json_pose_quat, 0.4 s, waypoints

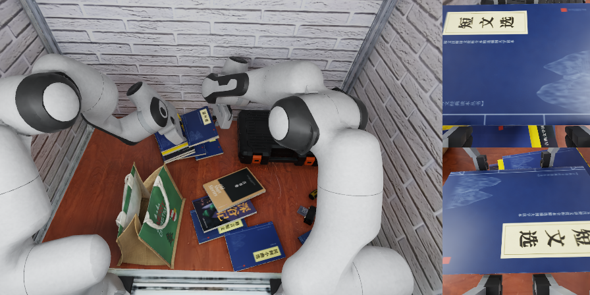R 645 -29 142, -10 27 -96, 96 28 -3, 25. L 601 114 118, 15 -46 -88, -96 -29 -1, 78. Camera -115 -40 891, 63 -1 -78, 1 -100 3
{"right": {"position": [0.645, -0.029, 0.142], "rotation": [0.124, -0.595, -0.791, -0.078], "gripper": 0.025}, "left": {"position": [0.601, 0.114, 0.118], "rotation": [0.145, 0.776, -0.579, 0.203], "gripper": 0.078}}

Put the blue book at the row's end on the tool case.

{"right": {"position": [0.631, -0.056, 0.148], "rotation": [0.137, -0.611, -0.773, -0.106], "gripper": 0.026}, "left": {"position": [0.604, 0.042, 0.142], "rotation": [0.152, 0.752, -0.613, 0.190]}}
